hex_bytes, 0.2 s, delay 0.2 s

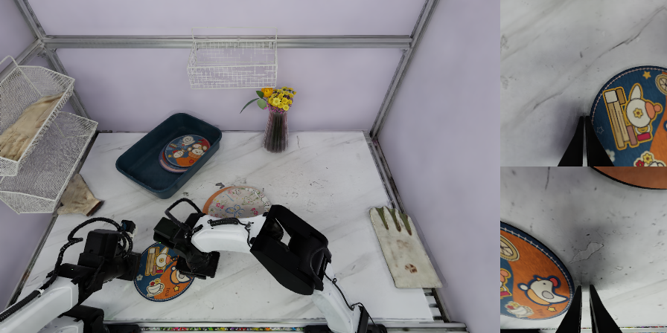R -142 811 296, -6 100 1, 98 6 -17, 9. L -339 810 333, 9 85 52, 98 0 -17, 0. Camera 824, 0 76 64, 100 0 0

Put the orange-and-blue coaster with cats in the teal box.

8007F88077FA7F87FDBA08047F48027FE7F8808FFF
